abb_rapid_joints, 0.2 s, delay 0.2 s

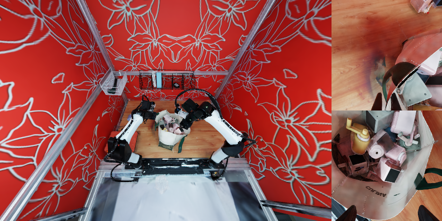R joints 46 94 112 -89 1 -10, 227 -64 283, 25 25 -94, 82 -56 7, 75. L joints -14 82 74 -46 8 -1, 354 180 198, 51 -29 -81, -32 -94 13, 10. Camera -149 80 879, 64 -1 -77, -1 -100 1
T_ROB_R: MoveAbsJ [46.5,93.7,112.2,-88.6,0.5,-9.7], vmax, fine, tool0;
T_ROB_R: g_MoveTo 75.1;
T_ROB_L: MoveAbsJ [-14.1,82.1,73.5,-45.9,7.8,-0.8], vmax, fine, tool0;
T_ROB_L: g_MoveTo 10.2;

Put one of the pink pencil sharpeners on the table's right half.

T_ROB_R: MoveAbsJ [48.5,101.6,102.3,-82.8,6.2,-46.3], vmax, fine, tool0;
T_ROB_R: g_MoveTo 75.9;
T_ROB_L: g_MoveTo 0.0;
